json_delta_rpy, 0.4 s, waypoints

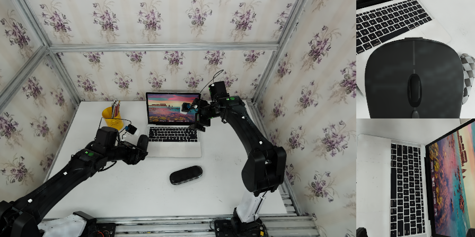R 410 -119 233, 33 62 -71, 93 -8 36, 88. L 282 103 165, 43 -65 -63, -61 -72 33, 56. Camera -130 -41 876, 64 -2 -77, -3 -100 1

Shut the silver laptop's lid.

{"right": {"position": {"x": 51.2, "y": -20.3, "z": -19.7}, "rotation": {"roll": -12.9, "pitch": -4.8, "yaw": -6.4}, "grip": 1.00}, "left": {"position": {"x": 15.6, "y": 24.6, "z": -22.7}, "rotation": {"roll": 10.1, "pitch": 9.6, "yaw": 8.3}, "grip": 0.51}}
